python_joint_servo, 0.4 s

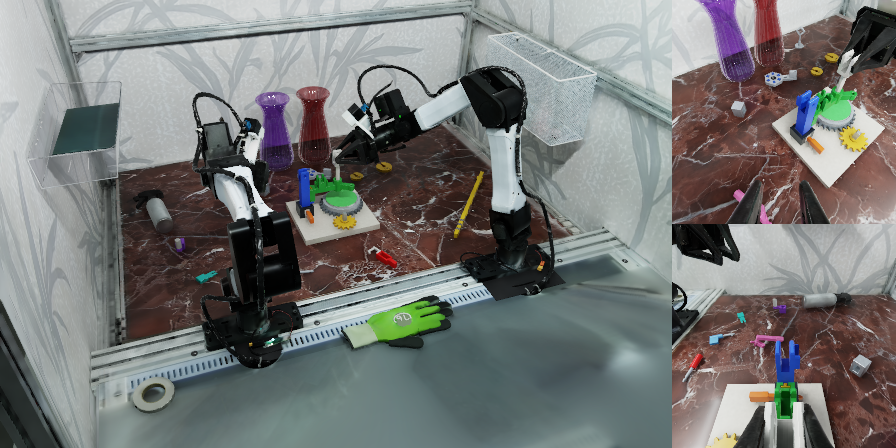R joints 23 106 64 7 -65 -32, 344 2 168, -3 97 -25, 100 3 -1, 22. L joints 3 41 38 -32 35 22, 248 219 219, 70 -54 -47, -61 -79 0, 26. Camera -805 397 861, 76 -26 -60, -32 -95 0
right.servo_j([0.399, 1.855, 1.124, 0.114, -1.128, -0.565])
right.gripper.move(0.022)
left.servo_j([0.053, 0.714, 0.666, -0.556, 0.609, 0.378])
left.gripper.move(0.026)

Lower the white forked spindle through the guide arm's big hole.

right.servo_j([0.401, 1.906, 1.085, 0.200, -1.127, -0.563])
right.gripper.move(0.000)
